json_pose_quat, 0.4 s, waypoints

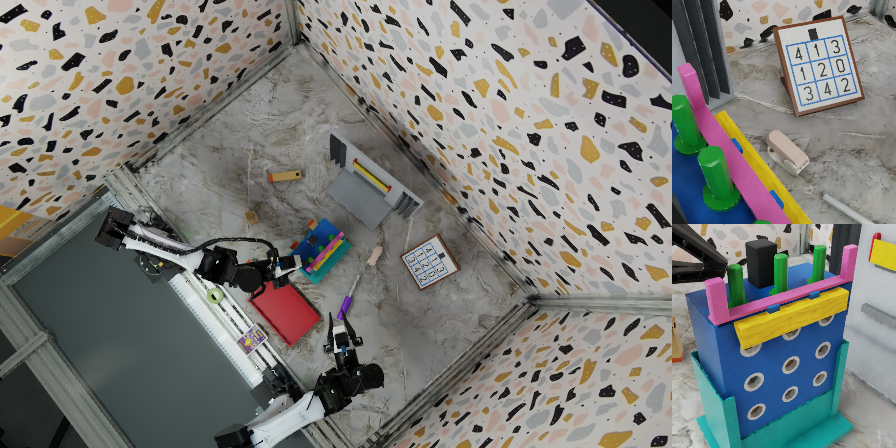R 262 -207 232, 46 87 -17, 89 -46 1, 28. L 287 -46 252, 83 -44 -35, -46 -89 1, 0. Camera 289 -169 1508, 10 12 -99, 76 -65 0
{"right": {"position": [0.262, -0.207, 0.232], "rotation": [0.332, -0.653, -0.397, -0.552], "gripper": 0.028}, "left": {"position": [0.287, -0.046, 0.252], "rotation": [0.141, 0.798, -0.193, 0.553], "gripper": 0.000}}

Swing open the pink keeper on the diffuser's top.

{"right": {"rotation": [0.332, -0.652, -0.398, -0.553]}, "left": {"position": [0.285, -0.062, 0.246], "rotation": [0.140, 0.800, -0.202, 0.548]}}
